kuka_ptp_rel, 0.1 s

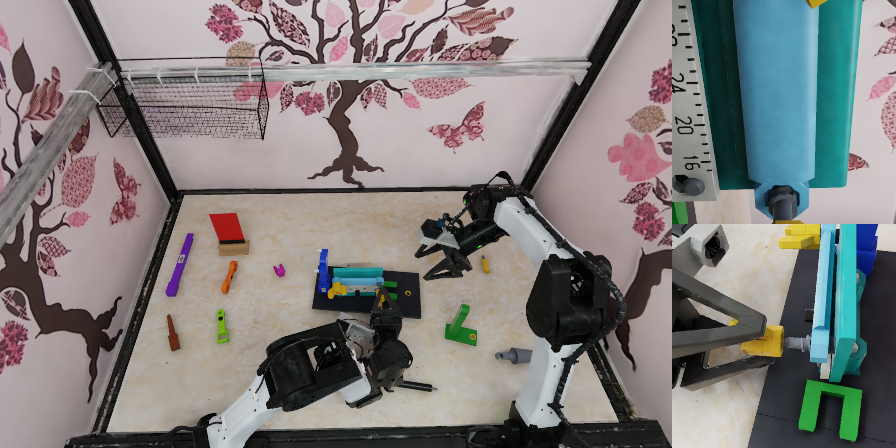R joints 4 114 99 -82 -50 -94, 346 -151 171, -13 76 -64, 99 11 -7, 60. L joints -69 130 54 74 -68 -91, 304 -53 87, 100 -2 0, 0 -3 100, 49. Camera -126 64 894, 64 -1 -77, -3 -100 0

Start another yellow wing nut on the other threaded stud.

R: GRIP(60.1)
L: PTP_REL {A1 0.43, A2 0.21, A3 0.54, A4 -0.34, A5 0.45, A6 0.15}
L: GRIP(6.3)
